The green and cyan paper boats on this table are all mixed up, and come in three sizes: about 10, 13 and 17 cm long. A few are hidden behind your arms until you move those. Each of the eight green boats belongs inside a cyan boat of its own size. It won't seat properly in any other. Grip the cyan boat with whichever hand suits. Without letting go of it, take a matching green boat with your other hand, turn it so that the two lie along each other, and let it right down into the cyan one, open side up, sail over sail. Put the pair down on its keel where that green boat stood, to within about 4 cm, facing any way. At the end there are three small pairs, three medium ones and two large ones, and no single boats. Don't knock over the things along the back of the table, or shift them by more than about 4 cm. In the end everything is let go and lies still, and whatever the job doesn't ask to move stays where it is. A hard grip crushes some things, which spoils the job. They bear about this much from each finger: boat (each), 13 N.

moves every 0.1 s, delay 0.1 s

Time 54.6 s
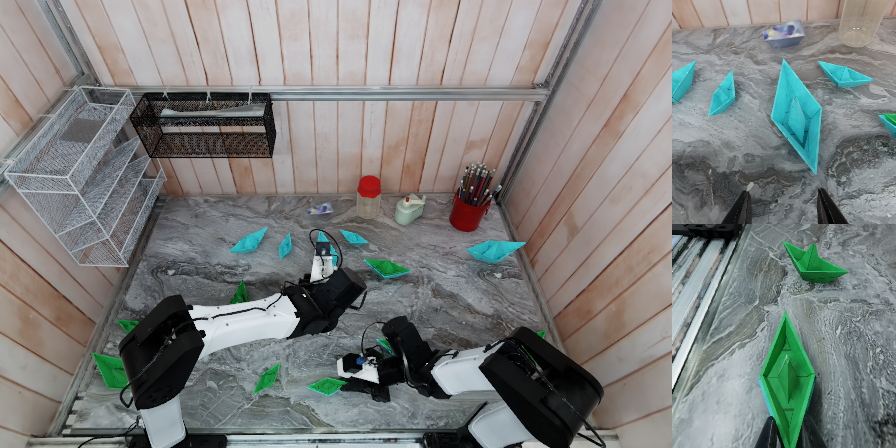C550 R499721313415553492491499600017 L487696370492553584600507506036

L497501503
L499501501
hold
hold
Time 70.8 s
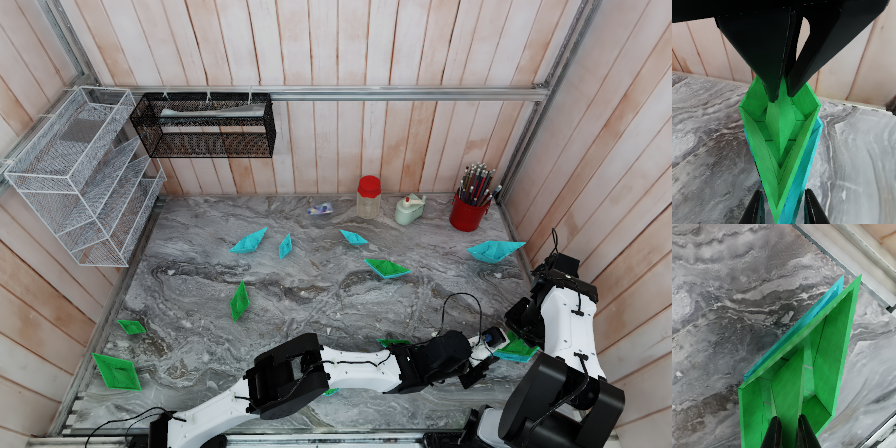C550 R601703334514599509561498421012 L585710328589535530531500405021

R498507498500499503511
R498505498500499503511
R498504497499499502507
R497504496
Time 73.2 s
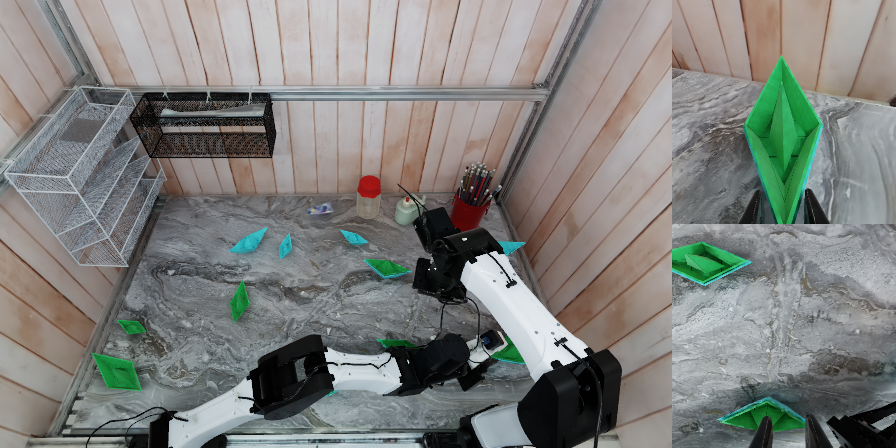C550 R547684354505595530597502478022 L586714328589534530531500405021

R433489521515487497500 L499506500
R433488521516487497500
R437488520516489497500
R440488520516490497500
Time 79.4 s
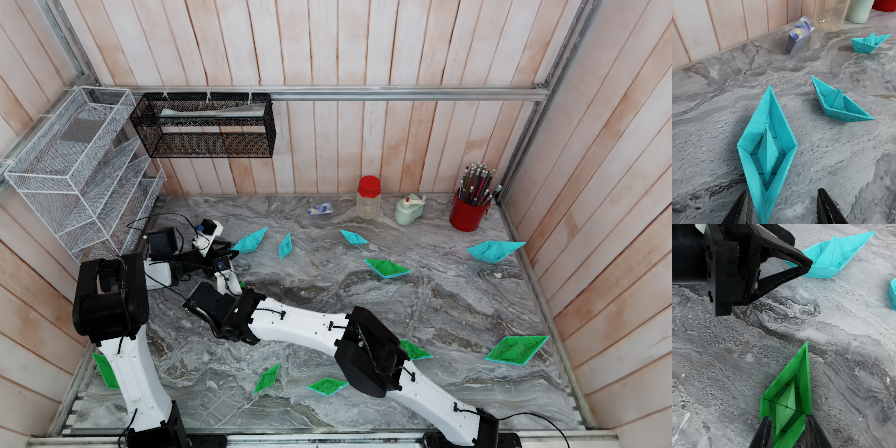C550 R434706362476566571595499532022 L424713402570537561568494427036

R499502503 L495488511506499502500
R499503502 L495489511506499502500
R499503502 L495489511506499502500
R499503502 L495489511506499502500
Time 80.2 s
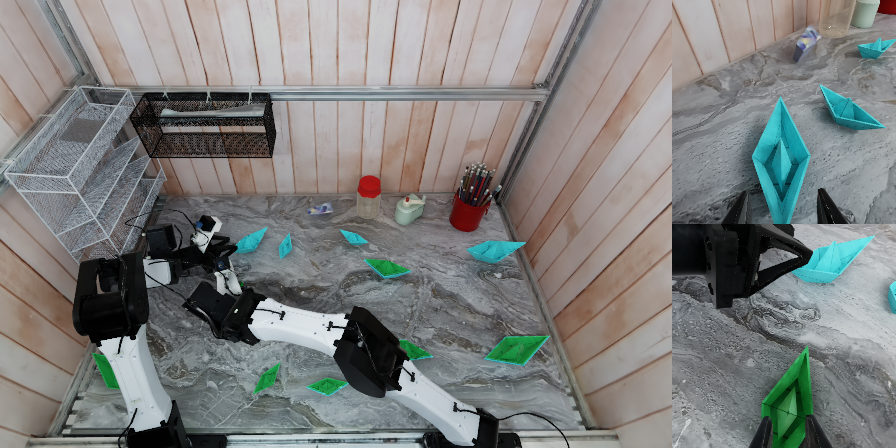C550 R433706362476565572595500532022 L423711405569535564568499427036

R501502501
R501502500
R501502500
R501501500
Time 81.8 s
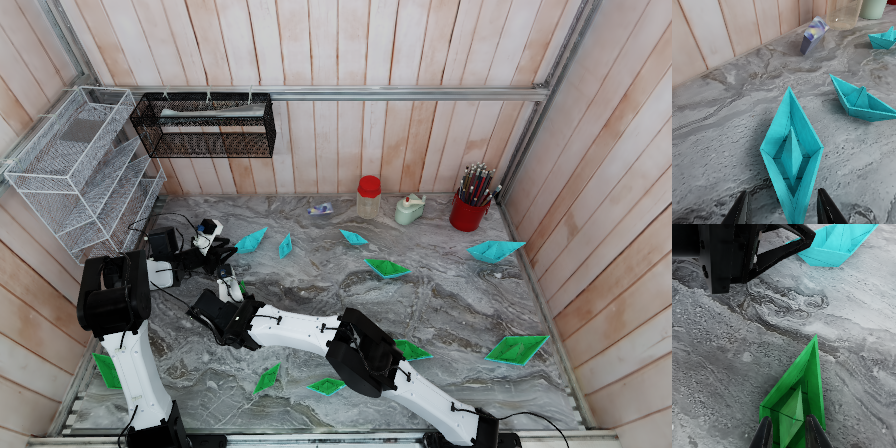C550 R433715363476565573595500531022 L422715406567535565569502428036

R500507505 L506511496
R499503504 L506509496497501499500
R499501503 L506508495497501498500
R500501502 L506509494496501498500
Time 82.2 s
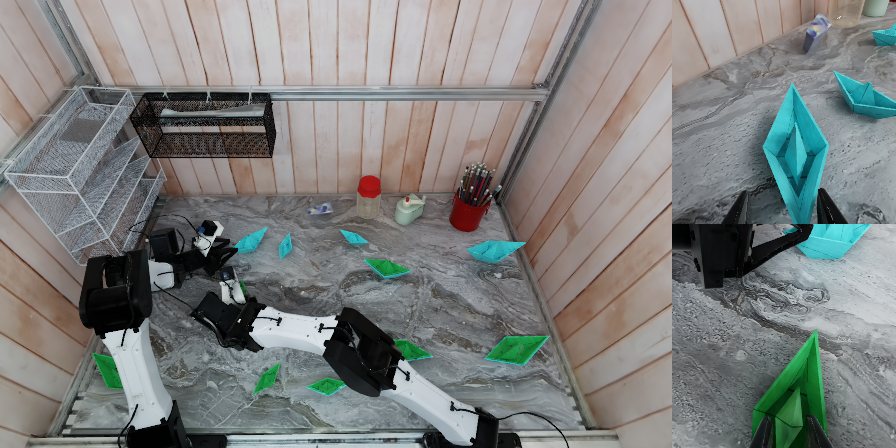C550 R433718364476564573595500531022 L422716407567534566569504428036

R501502502 L506509494496501498500
R501502502 L506508494496501498500
R500501502 L506508495496501498500
L506507495497501499500
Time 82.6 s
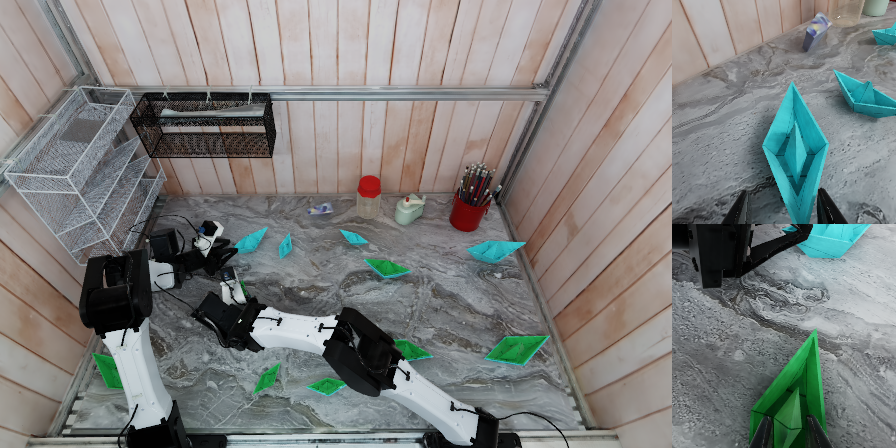C550 R433719364476564573595500531022 L422717407567534566569503428036

L505505496
R499499499 L503503497
hold
hold
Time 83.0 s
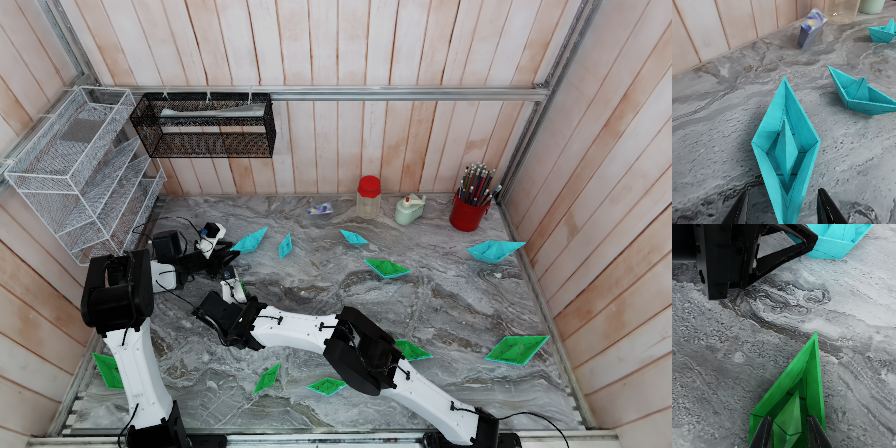C550 R433719364475564572595500532022 L423718406568535565569501427036

hold
R500498500
R500498500
R500498500 L500500499500500500480
R500498500 L500500500500500500480
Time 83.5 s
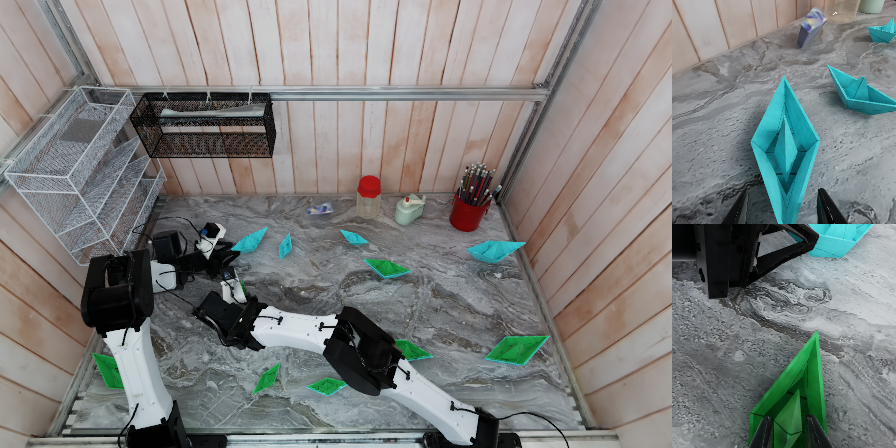C550 R433719364475565572595500532022 L423719406568535565569501427031

R500498500 L500499500500500500489
R500498500
R500498500
hold
R500498500500500499487
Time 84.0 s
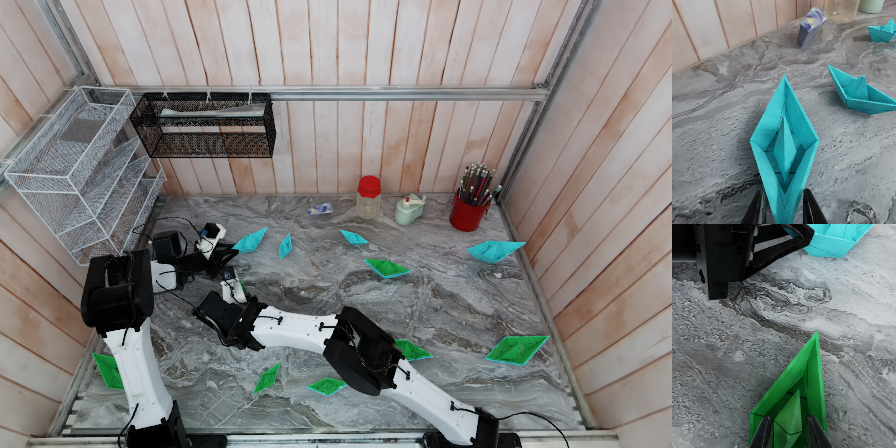C550 R433719364475565572595500532022 L423719406568535565569501427019

R500498500500500499487
R500498500500500499493
R500498500
R500498500
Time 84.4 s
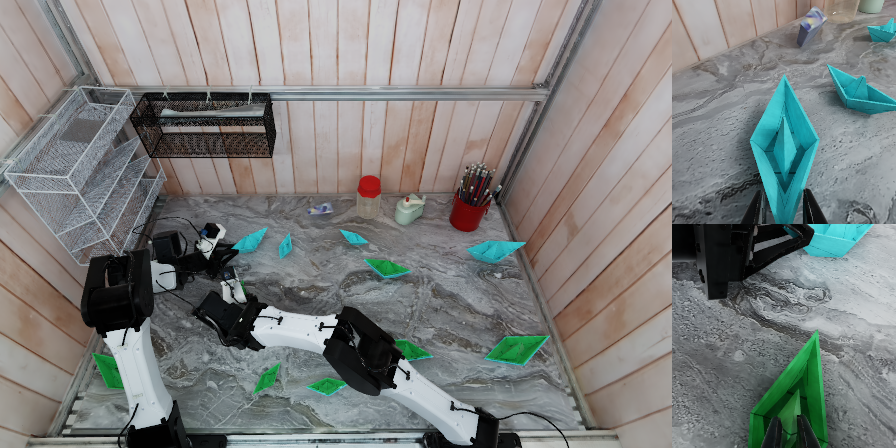C550 R433719364475565572595500532011 L423719406568535565569501427019

R499498500
R499498500
hold
hold
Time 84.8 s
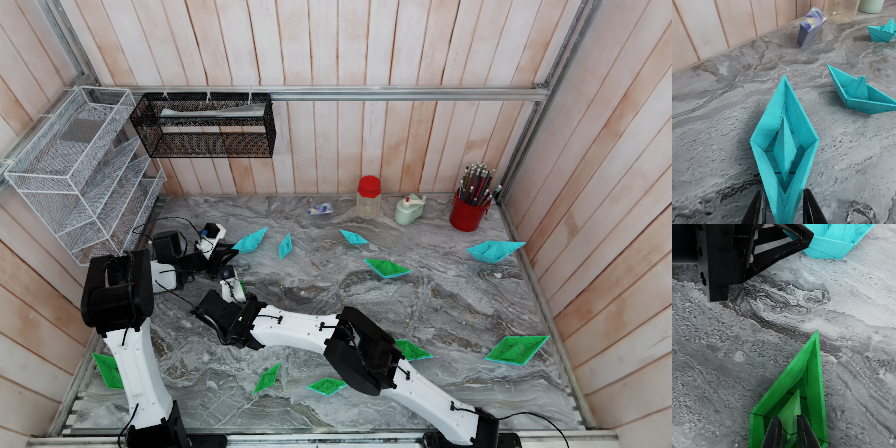C550 R433718364476565572595500532011 L423719406568535565569501427019

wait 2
L500494501502500500500
L500489502503500500500
R499495501501501502500 L500481503504500500500
R498489502501501503500 L500473503505500501500
R498478502502501504500 L500467503505500501500
R498467502502501505500 L500462503505500501500
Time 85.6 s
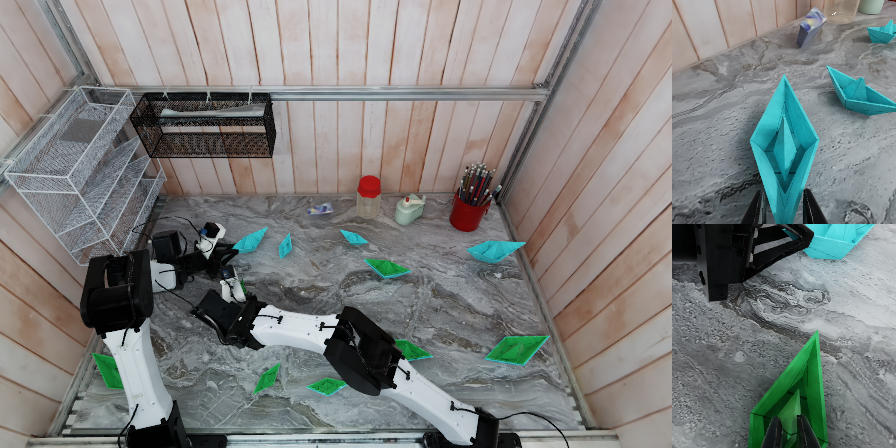C550 R433718364475565572595500532011 L423717405568535564569500428019

R499462501502500504500 L502462498504500502500
R500457500502500504500 L504465494503499502500
R505451495500492501500 L508469486503499503500
R510445491498484499500 L510476479502499504500
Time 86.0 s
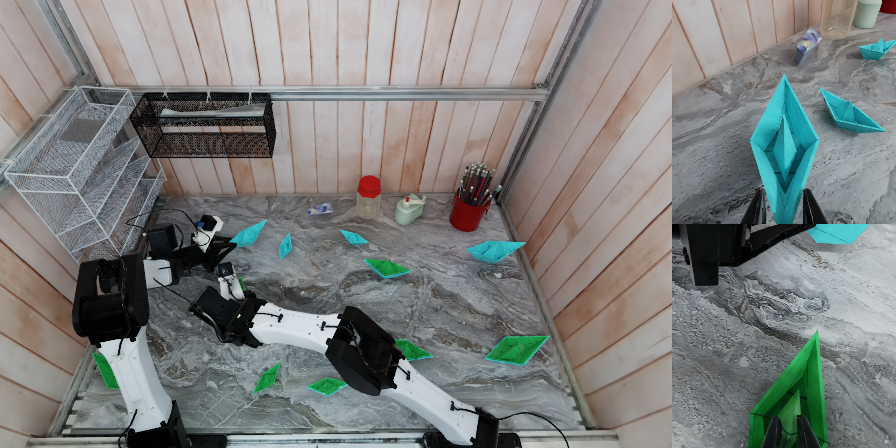C550 R432714364475565572594500533011 L424708404568535565569502427019

R519443486496474497500 L510483473500500504500
R527447484494468496500 L509486471500501505500
R531455483494462496500 L508488466501503505500
R530460480494457497500 L508490462502505505500
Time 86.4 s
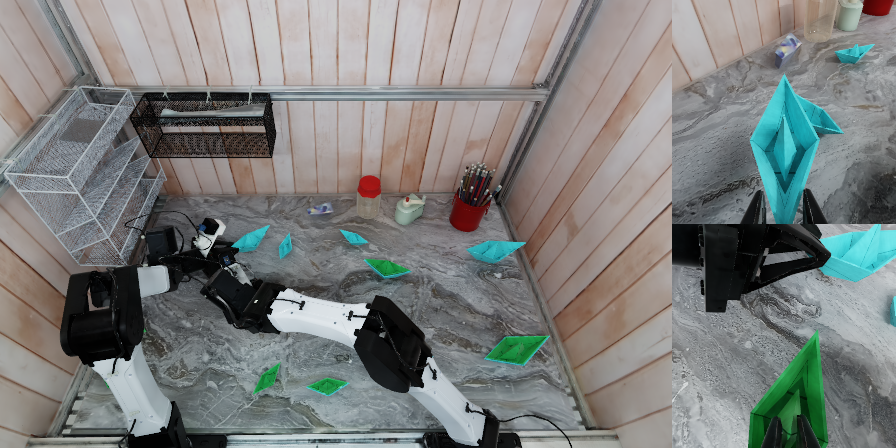C550 R440701361465570562585496552011 L428704395568538563568500427019

R528465476495451499500 L509494456503509504500
R527466472495448501500 L511496452503512503500
R527468470496445503500 L514498447503515501500
R527470468497444504500 L516499444503517500500
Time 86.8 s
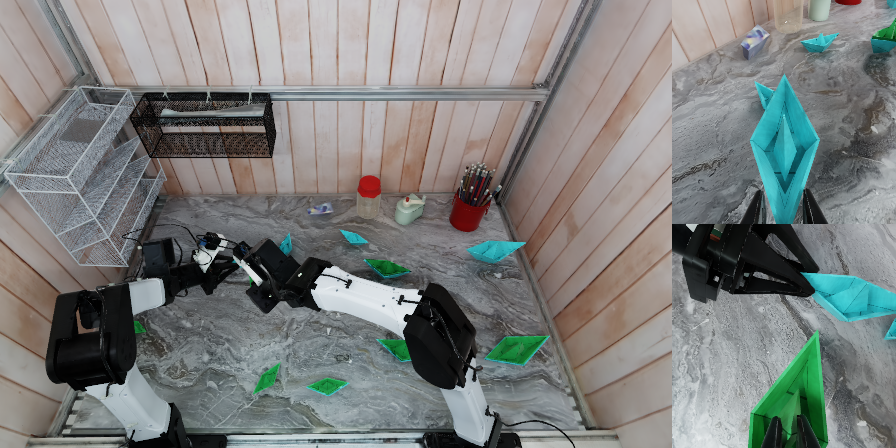C550 R452691359447575539557497582011 L432704381571541557562501422019

R528479466497444504500 L517500442503517499500
R528487463496445504500 L516501441504517498500
R527492462495447504500 L515502441504517497500
R525490464494449506500 L515501442504516497500
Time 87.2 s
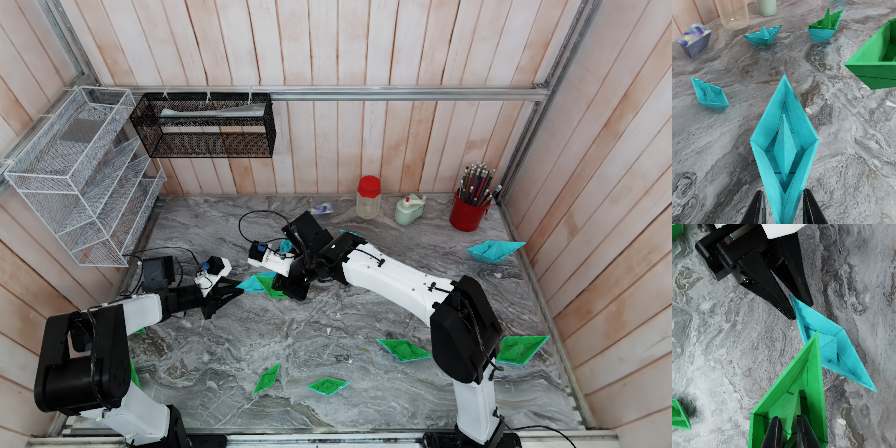C550 R462687356436576509514500599011 L438705364580541545549500413019

R520491468495452508500 L516501445505516496500
R520499468494456507500 L517500447505515496500
R518507467493460506500 L516500455505513496500
R515507468492464506500 L515501462505511496500
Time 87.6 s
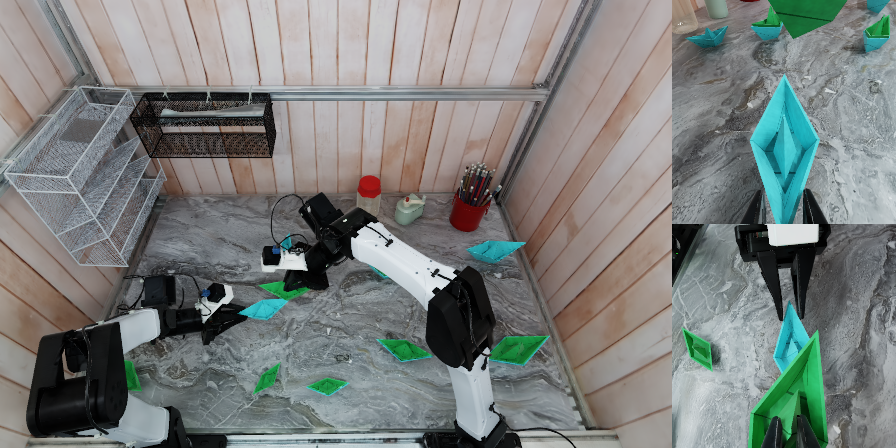C550 R468685353435574482472498596011 L443707348586539533536500407019

R505508472493470506500 L509506478504507496500
R499510475493476505500 L506511489503505497500
R486514478493486504500 L503510496502503497500
R476517482493494504500 L503508497502502497500
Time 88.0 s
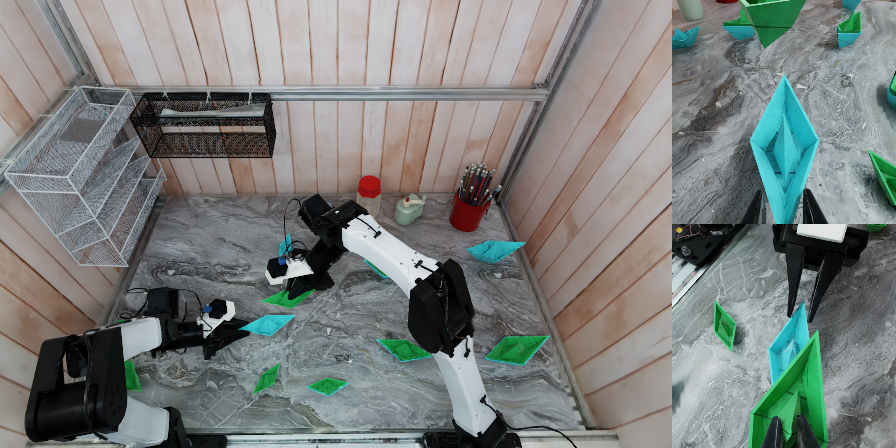C550 R469689350441573466447497585011 L445711341588538528531500405019

R473515481493497504500 L503504497503502497500
R472513480493498503500 L503502497503502497500
R481512481491499502500 L502500498502502497500
R487511483490499501500 L502498498502501497500
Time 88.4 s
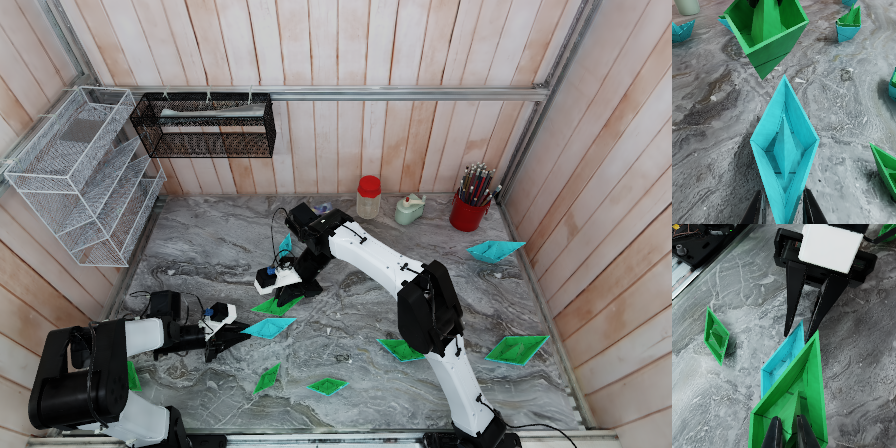C550 R462693347441572464443494582011 L445713341588537528530500405019

R493508485490499500500 L502497498502501498500
R496506486491500500500 L502497498502501498500
R497502487491500501500 L502497498502501498500
R498500487492499501500 L502497498502501498500
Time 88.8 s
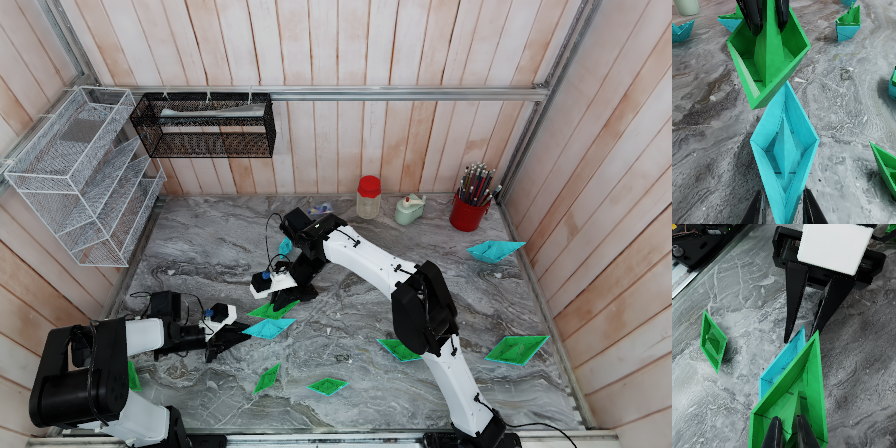C550 R460696346441572463443496582011 L445713340589537528530500405019

R499500486492499501500 L502497499
R499500486492499501500 L501498500
R499500488492499501500
R499500490494499501500
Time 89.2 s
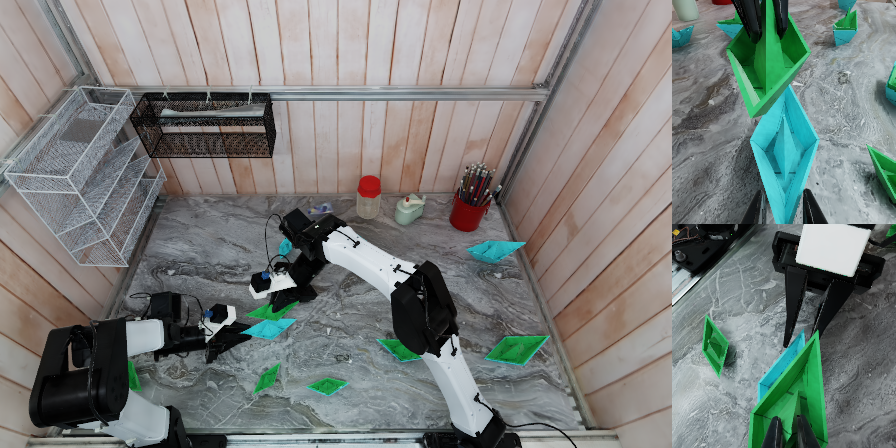C550 R460696345441571461443498582011 L446713340589535528530500404019

R500500494496500500500
R501502496
R502502498
hold
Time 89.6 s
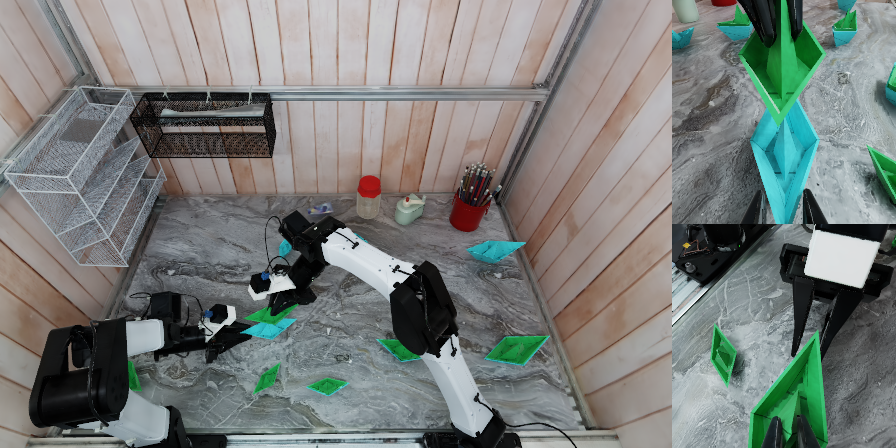C550 R460695343440568458443501582011 L446713340589535528529501404019

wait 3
R496501500
R492503500
R489504499
R487504500
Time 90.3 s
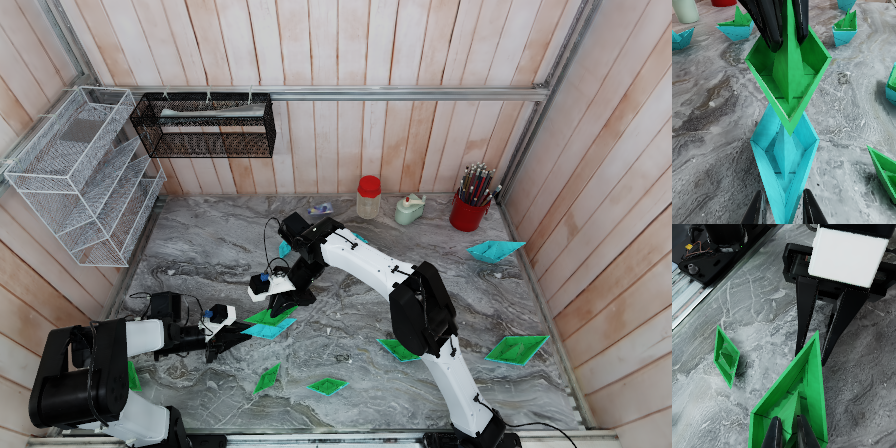C550 R459696342441569457443503582011 L446713340589535528529501404019

R488503504503500501500
R490502507504500503500
R492505511505501505500
R493510512504501507500
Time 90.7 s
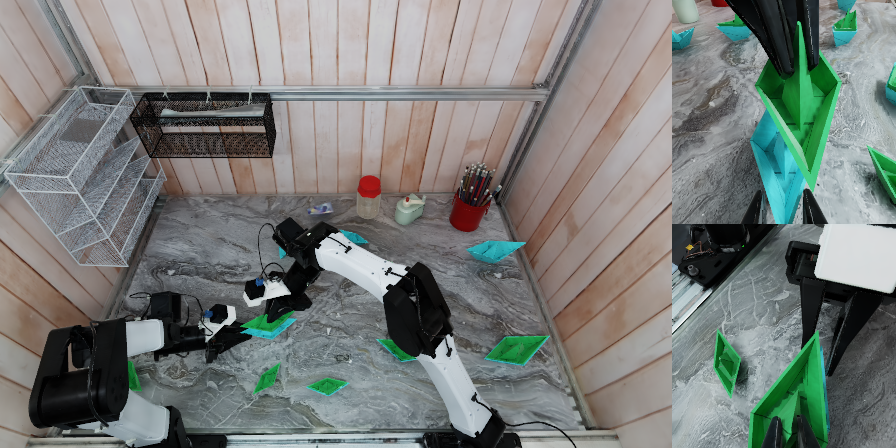C550 R457699341442569456442504582011 L446713340589535528529501404019

R495516510503501507500
R495515509502501507500
R495512507502501506500
R497510507502501504500
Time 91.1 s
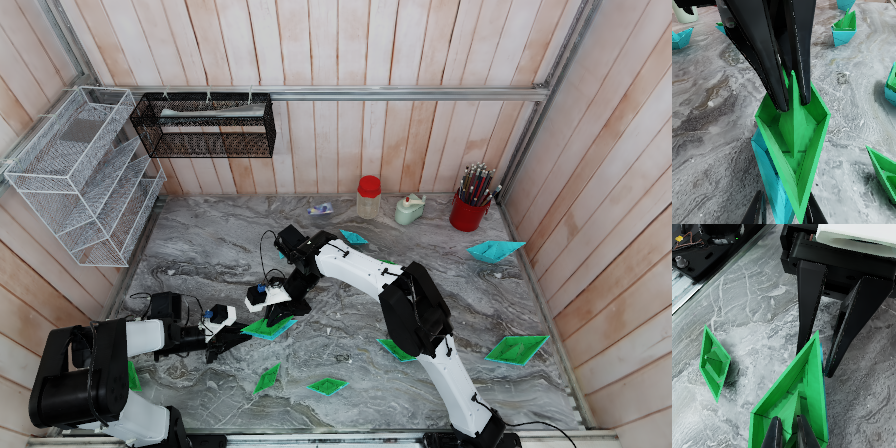C550 R456705341440567456442502582011 L446713340590535528529501404019

R499507506502501503500
R499505506
R500504505
R500503504
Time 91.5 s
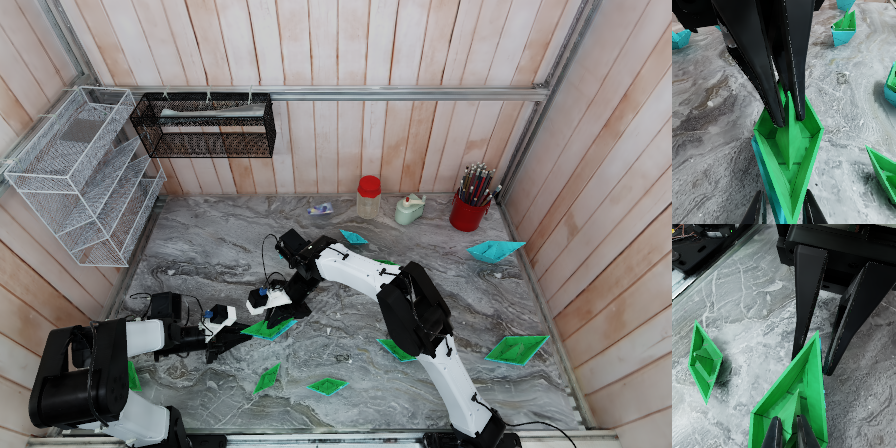C550 R456708341439566457442500582011 L446713340590535528529501404019

R501502504500501501511
R501500504500501501511
R501498504500501501507
R501498504
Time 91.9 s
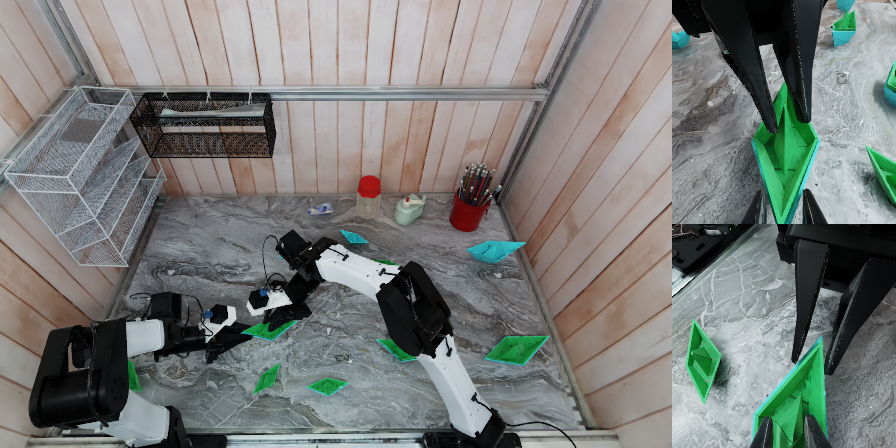C550 R456708341439566457442500582021 L446713340590535527529501404019

R503491504
R504484504501501502500
R507476504
R508468504503500503500
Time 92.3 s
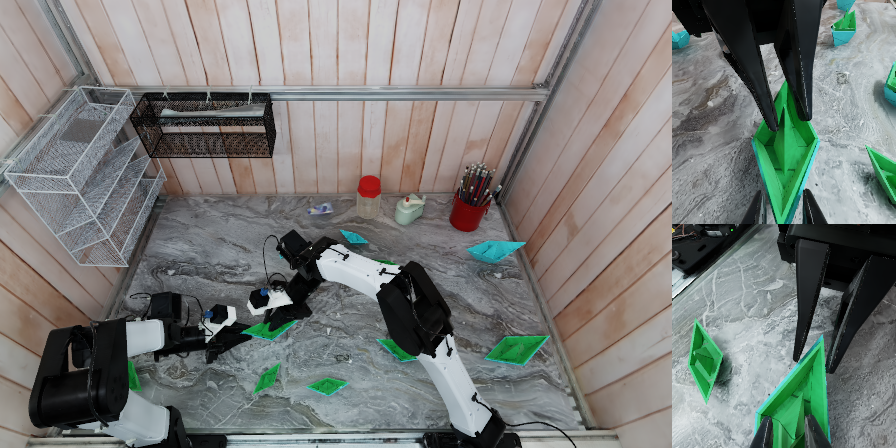C550 R457708341439566456443501582021 L446713340590535528529501404019

R510462504503500503500
R510455506505500504500
R508454515505508500512 L494493506501497499500
R507456523505516496512 L489488511501493498500
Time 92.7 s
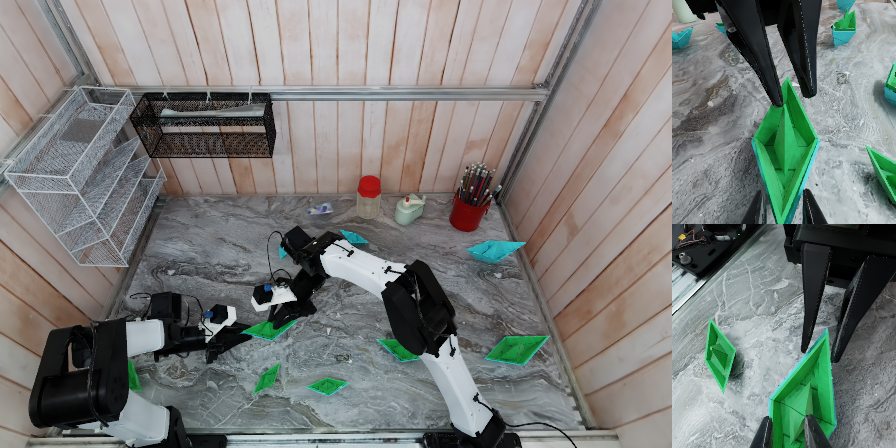C550 R460704341440566456444504583024 L446713340590535528529501404019

R507462531504526491506 L482486517502490498500
R508467537505533487500 L478486521501488498500
R507470541506539486500 L475491523499487498500
R506472544507543486500 L474493524499486499500
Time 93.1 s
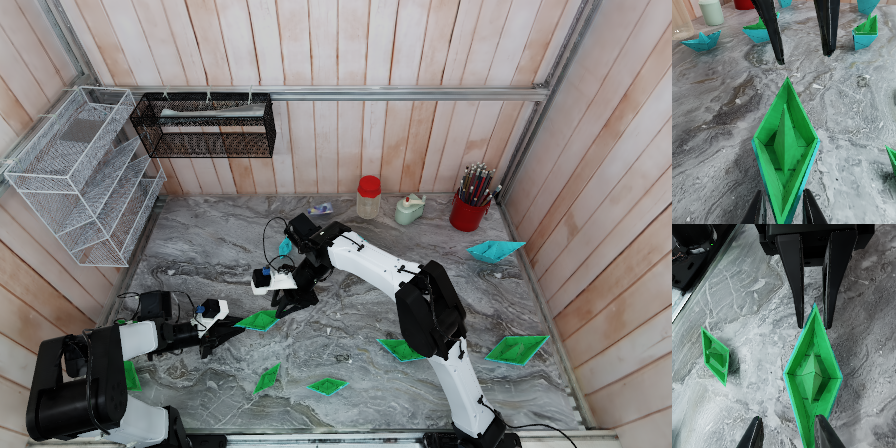C550 R462698347439572468464511593033 L440710344586534537538503408019

R507474547509547487500 L472495525499486499500
R508476548511549487500 L471498526498486499500
R509477548513551489500 L470501526499486500500
R509478546515552490500 L471504526499487501500
